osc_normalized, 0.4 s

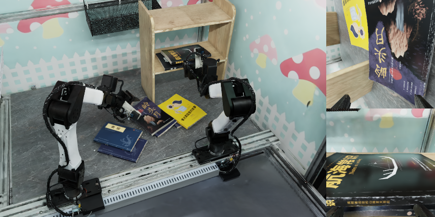R 365 -343 239, 100 -3 -6, -3 -100 1, 79. L 302 -25 109, 24 -74 -63, -17 61 -77, 69. Camera -726 236 1018, 70 -28 -66, -36 -93 1

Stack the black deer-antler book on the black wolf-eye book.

[-0.002, 0.003, 0.001, 0.000, 0.000, 0.000, -0.73, -0.002, -0.002, 0.006, -0.004, -0.008, 0.006, -0.51]
